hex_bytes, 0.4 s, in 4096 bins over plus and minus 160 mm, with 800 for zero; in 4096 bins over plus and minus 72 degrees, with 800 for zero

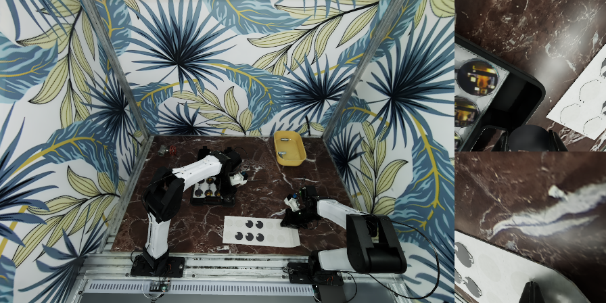R 256 856 320, -50 86 4, 86 50 -5, 0. L 7 788 419, 16 98 -12, 51 -19 -84, 33. Camera 870, 0 75 66, 100 -1 0

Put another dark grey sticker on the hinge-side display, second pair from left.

800801802800800800FFF8AD2B47F790888742AB2C
